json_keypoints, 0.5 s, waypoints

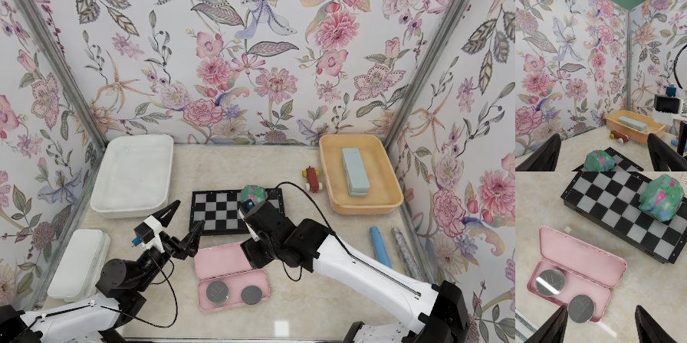R 225 -57 185, 43 32 -84, 58 -81 -1, 65. L 252 110 280, 72 -58 38, -63 -78 0, 83. Camera -128 -48 898, 64 -1 -77, 0 -100 1
{"right": {"points": [172.9, -95.3, 286.3, 200.0, -22.2, 185.7, 249.2, -91.3, 184.5]}, "left": {"points": [165.3, 179.5, 235.1, 220.0, 69.8, 280.4, 284.4, 150.2, 280.1]}}

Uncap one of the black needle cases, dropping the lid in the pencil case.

{"right": {"points": [131.9, -99.2, 181.5, 113.3, -25.8, 76.8, 200.3, -66.1, 77.0]}, "left": {"points": [179.6, 200.7, 231.1, 236.9, 92.2, 275.2, 299.5, 172.9, 274.4]}}
